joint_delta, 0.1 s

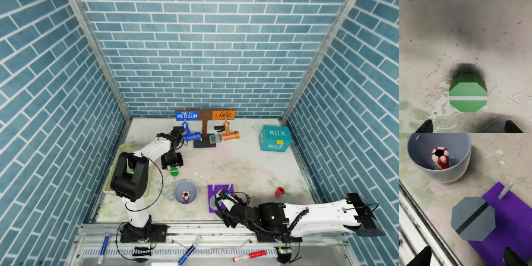R joints 86 56 30 -25 25 30, 87 -48 117, 45 54 -71, 75 -66 -3, 72. L joints -19 104 74 -60 0 -31, 308 198 68, 0 0 -100, 20 -98 0, 68. Camera -128 61 883, 64 -1 -77, 0 -100 1

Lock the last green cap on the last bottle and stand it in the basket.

R502501501497517502499 L500500500500500500501
